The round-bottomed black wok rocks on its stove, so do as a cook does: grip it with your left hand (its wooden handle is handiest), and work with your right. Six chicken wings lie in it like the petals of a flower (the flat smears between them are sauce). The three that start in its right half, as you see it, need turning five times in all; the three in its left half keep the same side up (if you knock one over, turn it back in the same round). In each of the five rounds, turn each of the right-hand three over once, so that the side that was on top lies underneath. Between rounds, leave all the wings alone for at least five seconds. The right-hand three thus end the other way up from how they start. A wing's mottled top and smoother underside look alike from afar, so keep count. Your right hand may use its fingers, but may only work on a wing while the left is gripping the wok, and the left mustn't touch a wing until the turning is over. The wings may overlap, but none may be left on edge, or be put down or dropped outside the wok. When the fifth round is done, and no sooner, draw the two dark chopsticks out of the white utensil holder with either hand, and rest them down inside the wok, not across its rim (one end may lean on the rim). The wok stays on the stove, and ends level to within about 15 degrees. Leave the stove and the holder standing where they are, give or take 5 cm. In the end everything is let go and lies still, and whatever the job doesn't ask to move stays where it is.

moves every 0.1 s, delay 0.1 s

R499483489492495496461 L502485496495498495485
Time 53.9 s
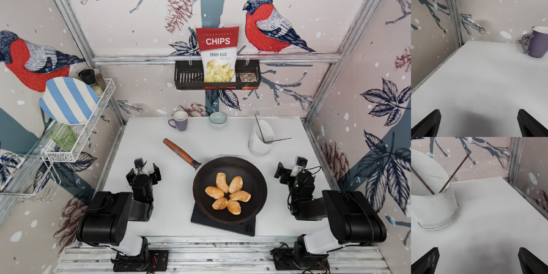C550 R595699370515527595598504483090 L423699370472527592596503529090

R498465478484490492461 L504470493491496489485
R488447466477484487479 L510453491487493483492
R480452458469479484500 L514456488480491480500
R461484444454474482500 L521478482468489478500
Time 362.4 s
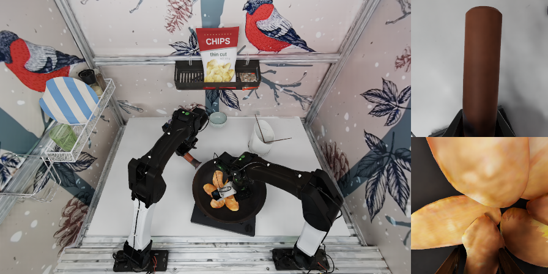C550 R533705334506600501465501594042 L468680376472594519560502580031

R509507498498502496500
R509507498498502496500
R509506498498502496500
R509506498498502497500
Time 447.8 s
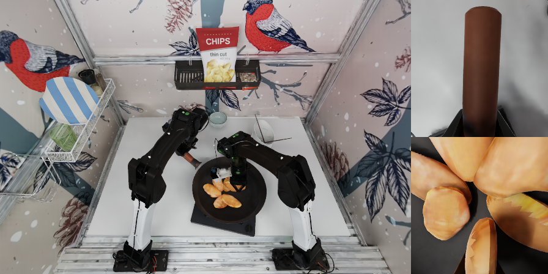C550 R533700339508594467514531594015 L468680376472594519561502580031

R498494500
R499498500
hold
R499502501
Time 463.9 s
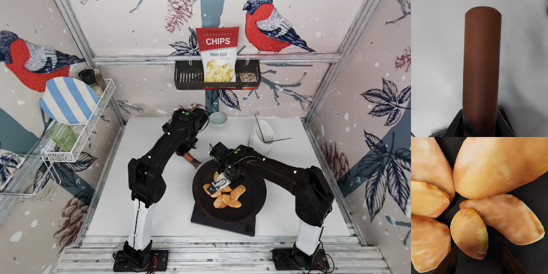C550 R525699349502598520438486577047 L468680376472594519561502580031

R501501497
R500501497
R500500498
hold
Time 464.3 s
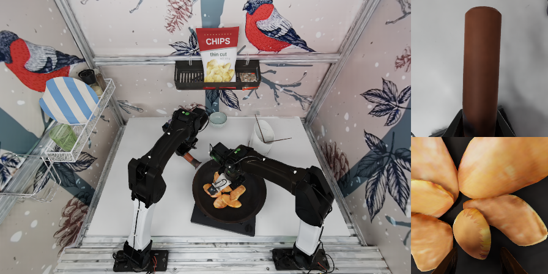C550 R525699349502598519437487577047 L468680376472594519561502580031

hold
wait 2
R500504498
R499507496
R499512498
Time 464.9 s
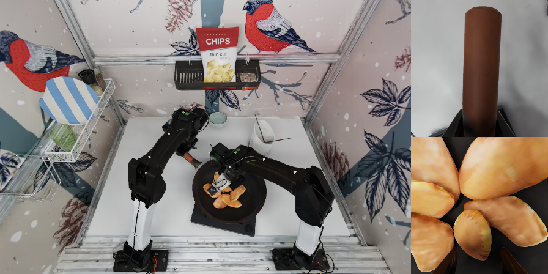C550 R525700348502598518437487577047 L468680376472594519561502580031

R499513501
R498513505
R498514506
R498514507
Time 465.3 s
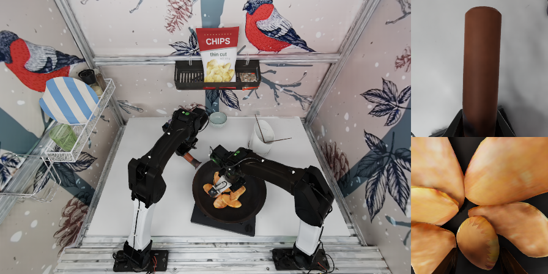C550 R525703348503598518437488576047 L468680376472594519561502580031

R499515507
R499512506
R500509504
R500507504
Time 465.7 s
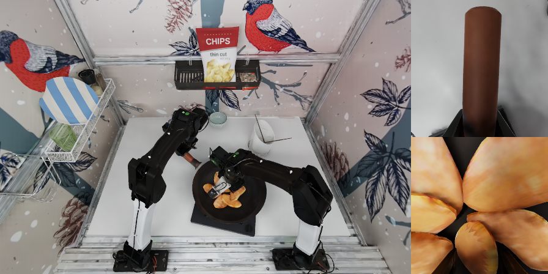C550 R525705348503598518436488576047 L468680376472594519561502580031

R500507504
R500507504
R500507504
R500507504
R500506504
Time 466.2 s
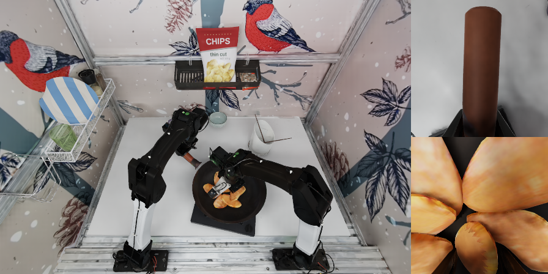C550 R525705348502598518436488576047 L468680376472594519561502580031

R500506504
R500505504
R500505503
R500504504
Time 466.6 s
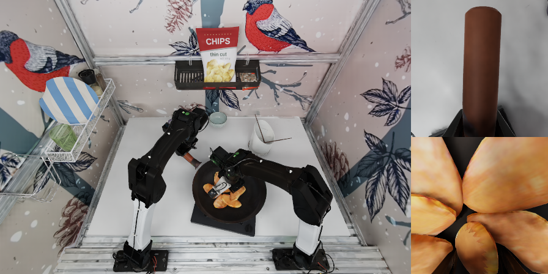C550 R525705348502598517436488576047 L468680376472594519561502580031

R500504504
R500504503
R500504504
R499504504
R499504504
R500504504
R499504504
R499503504
R500503503496501500494
R501503502491502500494
R500502502488503496488
R500501502487505493491
R500500500500500500495
